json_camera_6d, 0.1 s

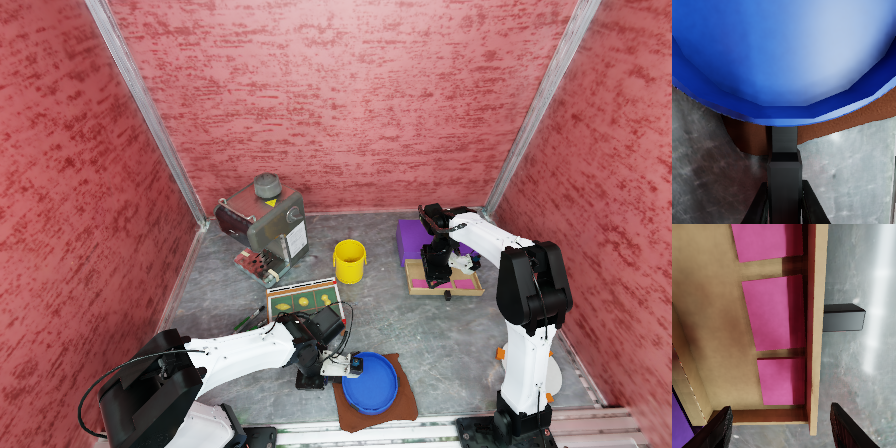R 285 156 863, 2 70 72, -5 72 -70, 61. L -38 381 714, 20 71 68, -8 70 -71, 18. Camera 803, -2 -70 -71
{"right": {"position": [0.285, 0.156, 0.863], "rotation": [0.999, 0.018, -0.050, -0.048, 0.716, -0.697], "gripper": 0.061}, "left": {"position": [-0.038, 0.381, 0.714], "rotation": [0.977, -0.084, -0.194, -0.080, 0.704, -0.706], "gripper": 0.018}}

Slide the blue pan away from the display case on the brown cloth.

{"right": {"position": [0.285, 0.156, 0.863], "rotation": [0.999, 0.018, -0.050, -0.048, 0.716, -0.697], "gripper": 0.062}, "left": {"position": [-0.036, 0.380, 0.715], "rotation": [0.978, -0.081, -0.192, -0.079, 0.709, -0.701], "gripper": 0.000}}
